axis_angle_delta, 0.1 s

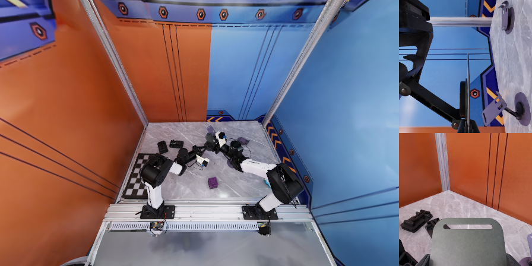R 384 -21 223, 68 73 -6, 73 -68 -3, 59. L 370 16 150, 57 -82 -1, 0 1 -100, 2. Camera -114 55 885, 64 0 -76, 0 -100 0

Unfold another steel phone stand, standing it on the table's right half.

right position: 0.0 0.1 0.2; rotation: 0.20 -0.98 -0.03 0.7; gripper: 4.3
left position: -0.1 0.0 -0.2; rotation: 0.28 0.91 -0.31 0.2; gripper: 0.0
